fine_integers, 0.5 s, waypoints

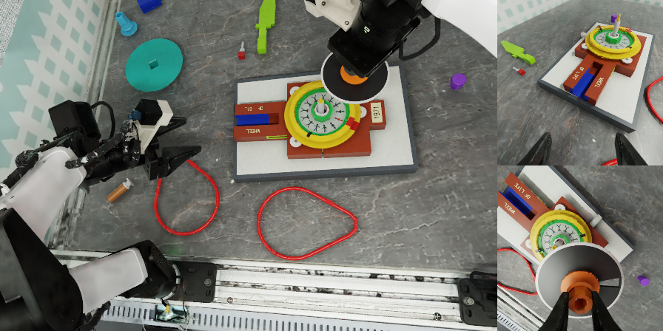R 325 -39 214, 15 16 -97, 72 -69 0, 22. L 254 259 110, 47 -74 -47, -85 -53 -2, 58. Camera -1 3 712, 31 21 -93, 7 -98 -20
32472,-3862,21372,-27880,-11946,-3129,2177,25422,25908,10951,20413,-11542,12379,5801

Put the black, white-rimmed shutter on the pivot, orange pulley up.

31656,-59,19999,-27754,-12836,-2551,0,25426,25905,10959,20385,-11535,12398,5857
